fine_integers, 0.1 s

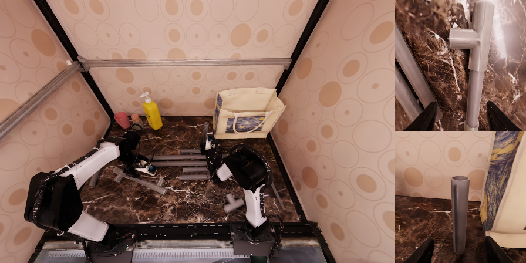R 451 -144 114, 100 6 -6, 6 -100 1, 62. L 274 203 92, -5 -19 -98, -93 38 -3, 61. Camera -55 -51 795, 64 -4 -77, -6 -100 1
45109,-14436,11441,-22607,-785,-21393,6223,27440,20321,9173,16645,-24814,2025,6075

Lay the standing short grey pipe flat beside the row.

45104,-14529,11624,-22585,-707,-21461,6144,26623,22495,9108,16178,-25025,2109,6187
